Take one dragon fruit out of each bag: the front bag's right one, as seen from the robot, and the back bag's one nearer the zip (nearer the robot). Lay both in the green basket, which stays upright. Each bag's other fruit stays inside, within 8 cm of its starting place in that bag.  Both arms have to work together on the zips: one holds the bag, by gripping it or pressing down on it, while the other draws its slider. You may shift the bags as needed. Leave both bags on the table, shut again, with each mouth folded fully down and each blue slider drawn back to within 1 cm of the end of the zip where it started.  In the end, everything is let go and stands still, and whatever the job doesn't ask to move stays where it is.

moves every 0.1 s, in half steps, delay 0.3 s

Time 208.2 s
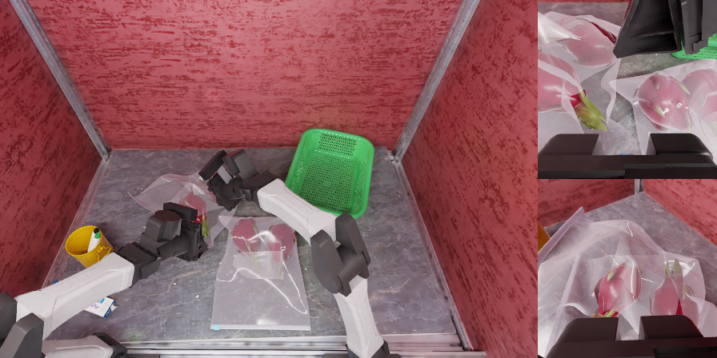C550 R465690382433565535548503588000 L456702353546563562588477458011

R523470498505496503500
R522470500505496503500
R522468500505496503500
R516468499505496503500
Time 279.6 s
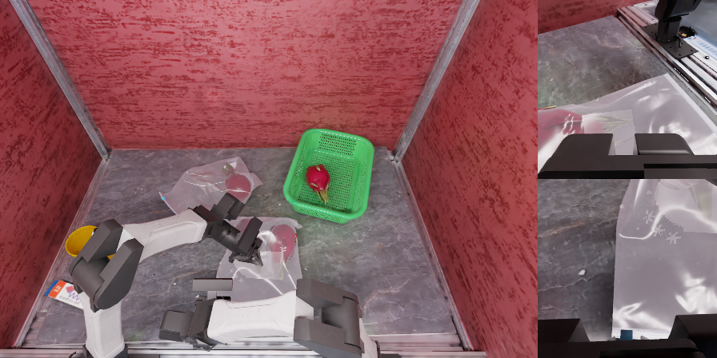C550 R467719302496587549600505501029 L497709341577555468458506409000

R502496501500500500491 L452574503497490530500
R502498501500502500491 L453574506497490530500
R502498501500500500491 L451574505496488531500
L453574506497488530500
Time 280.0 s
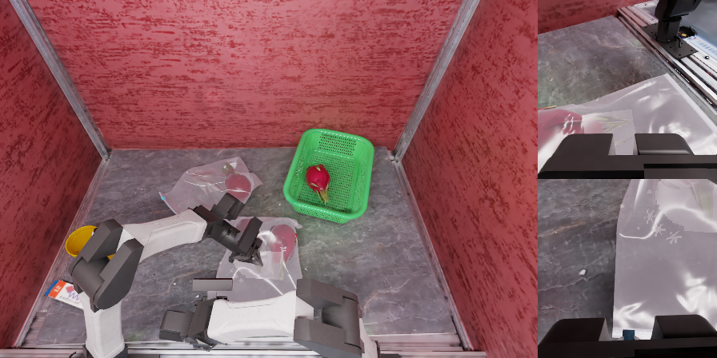C550 R467719302495587549600505501010 L497709341577555468458506409000

L454574504497488530500
L452574503496490531500
L451574505496490531500
L453574506497490530500
L453574506498488530500
L453574506497488530500
L452574503496488531500
R519498498 L452574503496490531500
R538498494 L451574505496490531500
R560498496 L453574506497488530500
R570498499 L454574507498488530500
R575498501 L453574506497488530500
R575498501 L453574506497488530500
R576498504 L453574506497488530500
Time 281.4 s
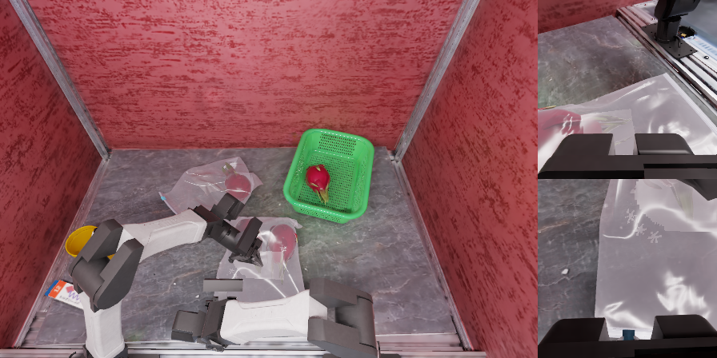C550 R475719302495587549600505501010 L497709341577555468458506409000

R575498506 L453572506496488531500
R574498508 L453572506497488530500
R574500508 L454570507498488530500
R574500508 L454568507497490530500
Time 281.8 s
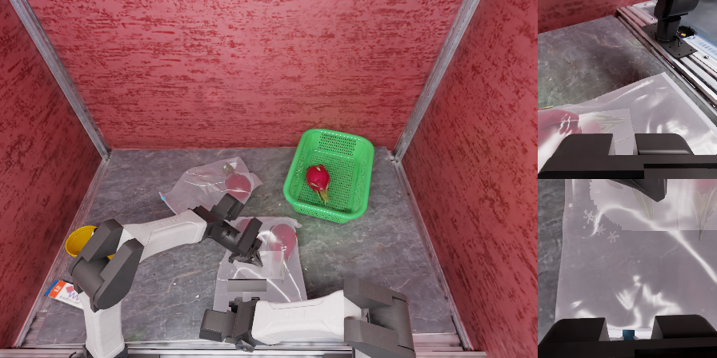C550 R491718301495588548600505501010 L497709341577555468458505409000

R574500508 L454568507497490530500
R573500509 L456566507497490530500
R575500510 L456566507497488528500
R575500510 L458566508497488528500
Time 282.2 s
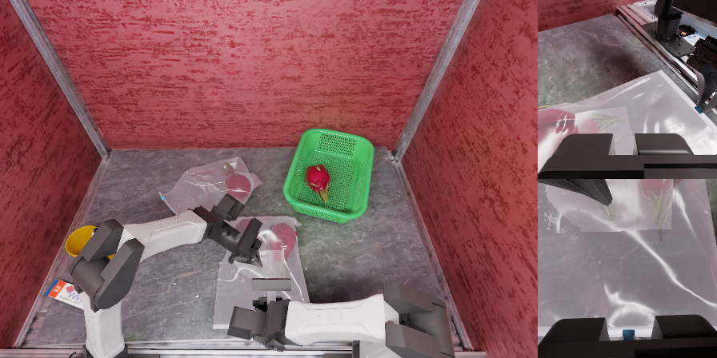C550 R503718301494588548600506501010 L497709341577555468458505409000

R573500509504500496491 L454566507497488530500
R554500509504500496491 L455568505497488530500
R543502508504500496491 L455568505497488530500
R539502508503500495491 L455568505497488530500
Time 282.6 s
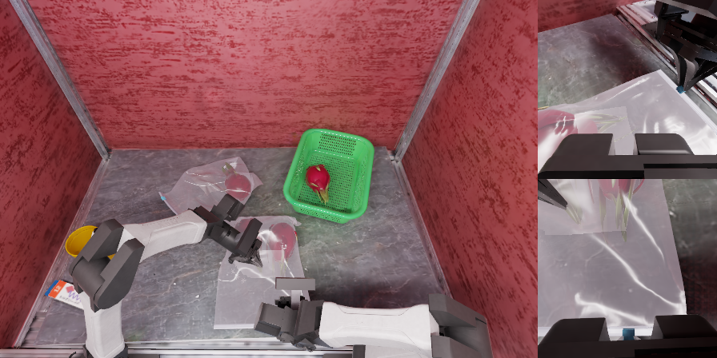C550 R515718301492588547600508501010 L497709341577555468458506409000

R537502507503500495491 L455566505497488530500
R525502508503500495491 L455566505497488530500
R521504508504500493491 L455566505497488530500
R521504508504500493491 L455568505497488530500
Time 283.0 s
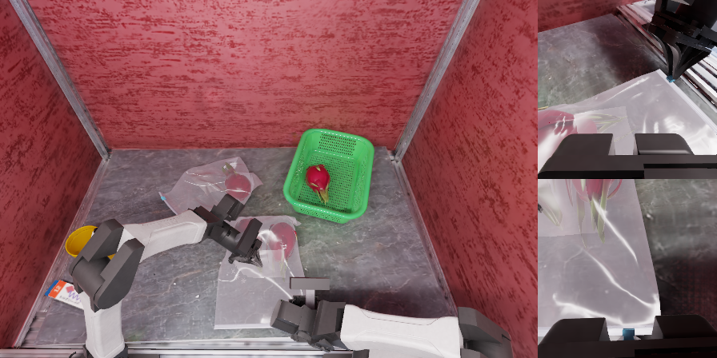C550 R522717301492588548600508501010 L497710341577555468458506409000

R523504507504502493491 L455566505497488530500
R526504506503502495491 L455566505495488529500
R524504505503502495491 L455566505495488529500
R524504505503502495491 L455566505497488530500
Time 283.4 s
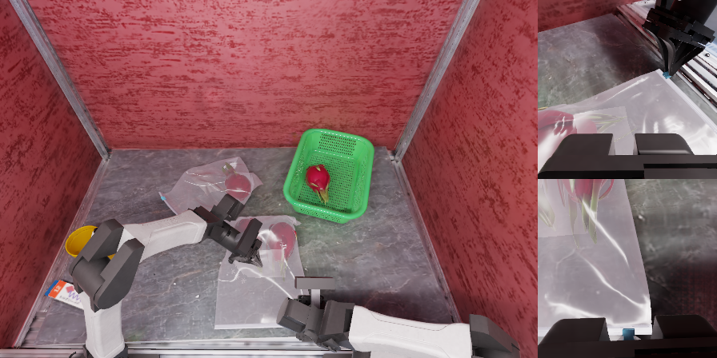C550 R526717302492587548600509501010 L497710341577556468458506409000

R517504506501502494491 L455566505497488530500
R511504505501502494491 L455566505495488529500
R510504503501500494491 L455566505495488529500
R508504502501500494491 L455566505495488529500
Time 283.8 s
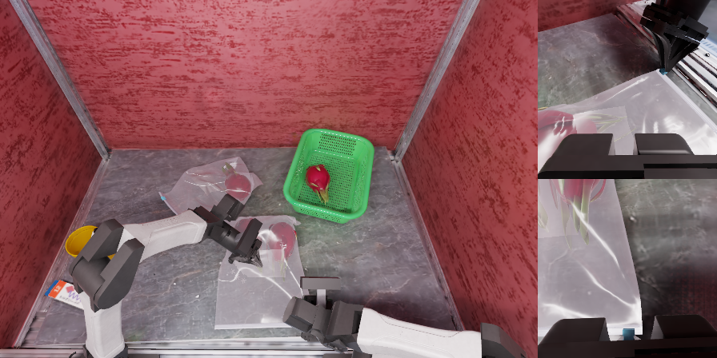C550 R528717302492587548600509501010 L497710341577556468458506409000

R508504502501500494491 L455566505495488529500
R508504502501500494491 L455566505495490529500
R508504502501500494491 L455566505495490529500
R508504502501500494491 L457566506497488530500
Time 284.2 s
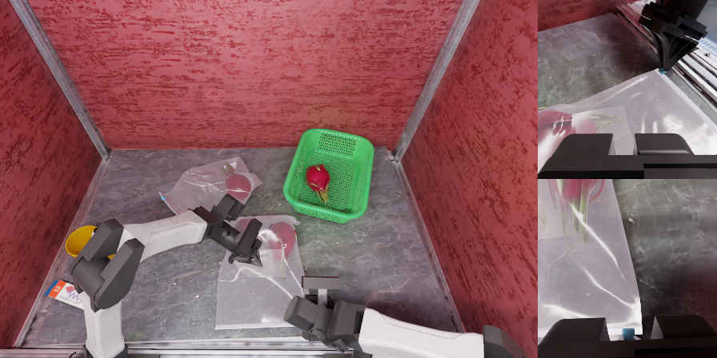C550 R529717302492587549600509501010 L497710341577556468458506409000

R505504503501500494491 L457564506497488528500
R505504503 L455566505495488529500
R504502502 L455566505495488529500
R502498501 L455566505495488529500
R500496500 L455564505495488529500
R499494502501502498519 L455566505495488529500
R499494502503502499519 L455566505495488529500
R499494502503502499517 L455566505495488529500
R486494502 L455566505495488529500
R484492501501500507500 L455566505495488529500
R484492501501500507500 L455566505495488529500
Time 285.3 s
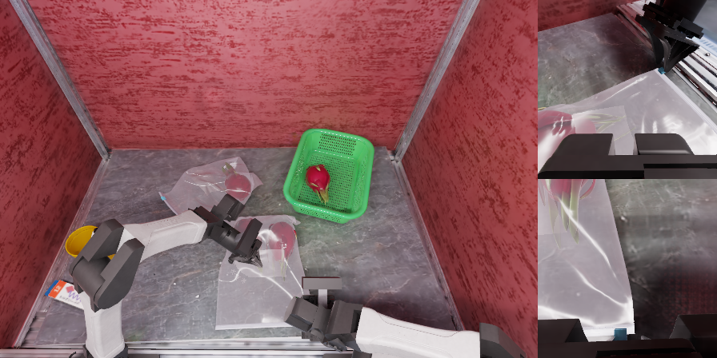C550 R531718302497587549600503500030 L497710341577556468458506409000

R484492501501500507500 L455564505495488529500
R487492500501500507500 L455564505495488529500
R486470488499502506500 L477530502495488529500
R485446477499502506500 L497494501495488529500
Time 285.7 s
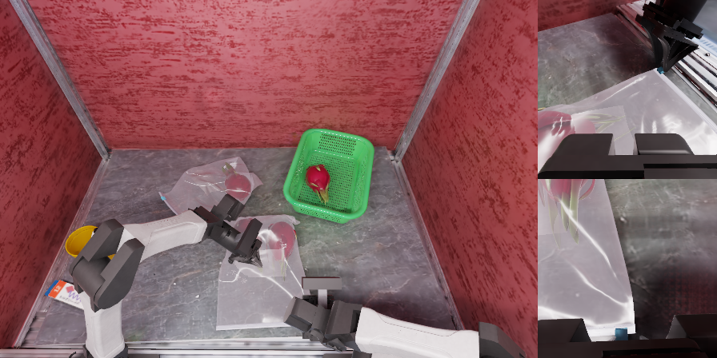C550 R531718302497587549600503500028 L497710341577556468458506409000

R477446484504490500506 L497478510498488526500
R468458498512480495506 L506458519505492513500
R471476506513472482507 L507432521507494504500
R478484509512466475500 L507414521506496501500
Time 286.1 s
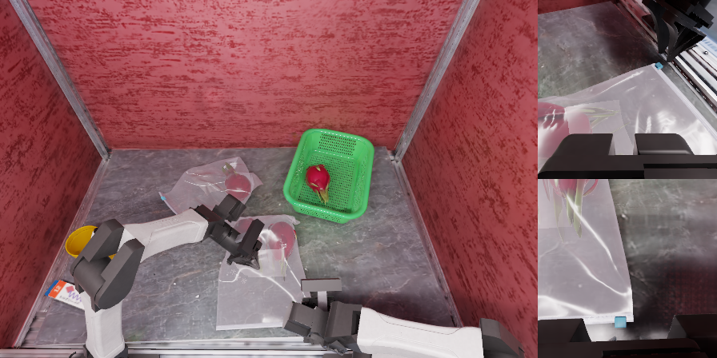C550 R531714299498588548600501503029 L495711339572562468460498408000

R479486512513464473507 L510394521508496497500
R476484513512462475500 L514380522511496492500
R479486510510468480500 L513392520512498490500
R477486511511466478500 L512410539511484492500
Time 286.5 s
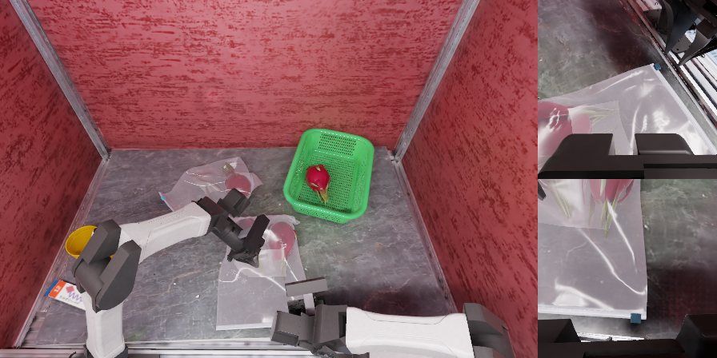C550 R526710299498585552598492517039 L494705339567567467462493408000

R472484511511462477500 L510426561512470495500
R468484511513458473508 L509438578510458498500
R467484513513456473508 L505448589508450502500
R469484514512456470508 L501456598504444504500
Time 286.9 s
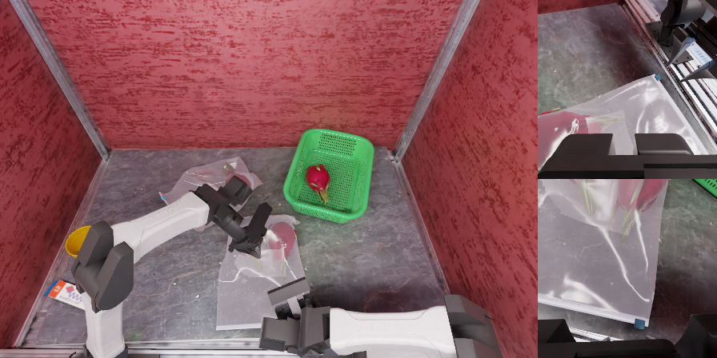C550 R523709300500583556591477534042 L497695343569567471466495406000

R471484514513456469500 L496466603504442506500
R469484514513454469507 L496482598501444507500
R469484514513454469505 L493494590498446508500
R469486514513454469506 L491504564496460507500
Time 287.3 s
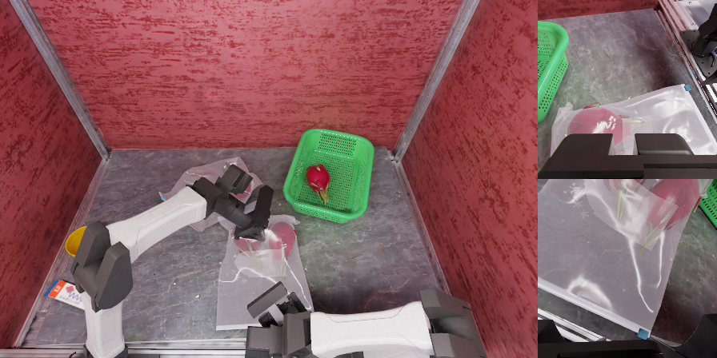C550 R519708301500580560579463549053 L499690354572568488485499401000

R469488514513454469500 L491506545498474504500
R471488514513454469507 L491510531500484500500
R471488514514454467505 L494514526501490498500
R467490517512452466500 L489528517500492500500
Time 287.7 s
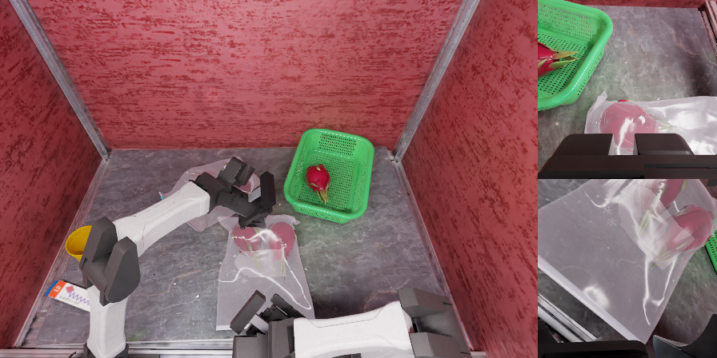C550 R513706302497576565558448563062 L499692364570572504507498400000

R462494519512452466500 L484542510496492503500
R463496522513452464500 L471558506494492504500
R463498520514452462500 L462564506495494502500
R468500520513456464506 L446578500493494505500
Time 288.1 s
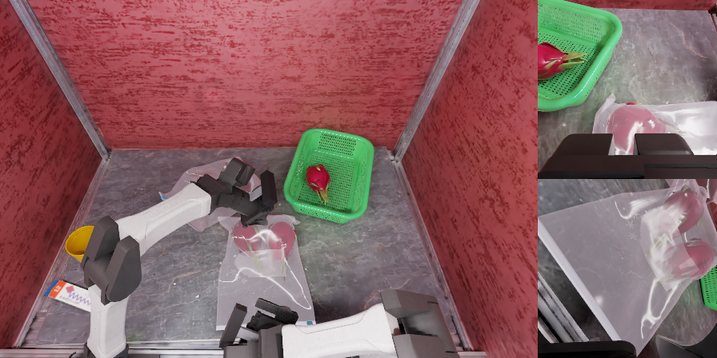C550 R509706304494573568537438569067 L500694366571570507509501400000

R471498519511460468506 L437590496490494511500
R476498517510466471500 L431602495488492519500
R483498512509474478500 L431602495486490524500
R483504512509474478500 L431602495484488528500
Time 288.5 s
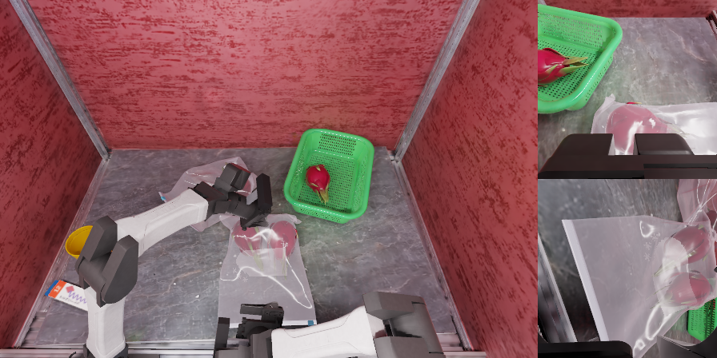C550 R503707307489569571510430570074 L501695366578562508507504400000

R480510513509472478500 L432600498484486528500
R488512512506476478500 L432600498483486530500
R502516510505484480500 L432600498483486530500
R509522509503490484500 L432600498482486531500
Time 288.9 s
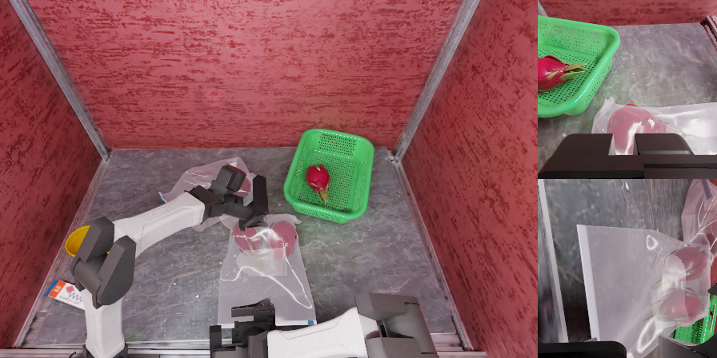C550 R500707308486568572498427568073 L501695366580559507505506400000

R512528508503494486500 L432600498482486531500
R516530508500496487500 L434600499482484531500
R516530508501496489500 L434600499482484531500
R516526508501498489500 L432600498482484531500
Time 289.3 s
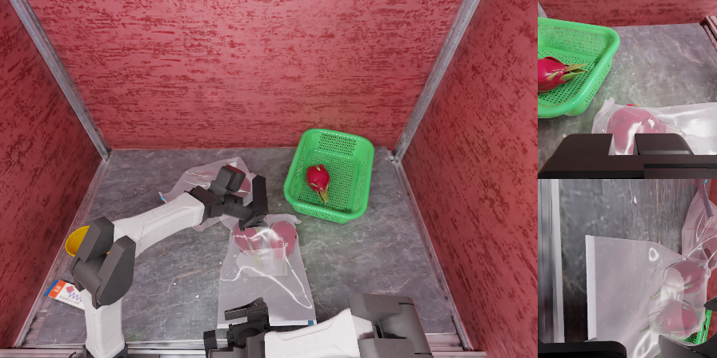C550 R497708309483567573490426566073 L501695366581559507505506400000

R519520507501498489500 L432600498482484531500
R517516506501498489500 L432600498482484531500
R517514506500498491500 L434600499482484531500
R515512505500498491500 L434600499482484531500
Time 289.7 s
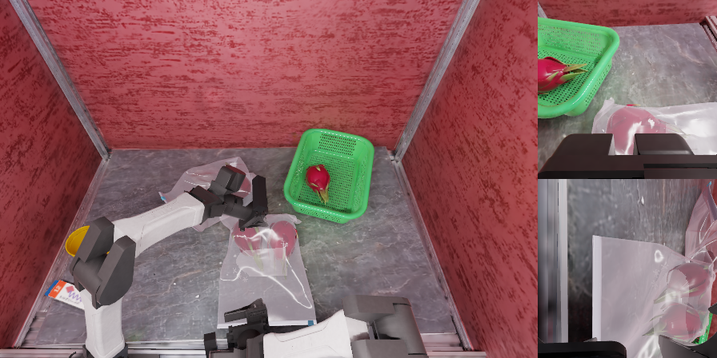C550 R497711309483567573488426566073 L501695366581559507505506400000

R515512505500500491500 L432600498482484531500
R512510504499500493500 L432600498482484531500
R509508504 L434600499482484531500
R507504504 L434600499482484531500
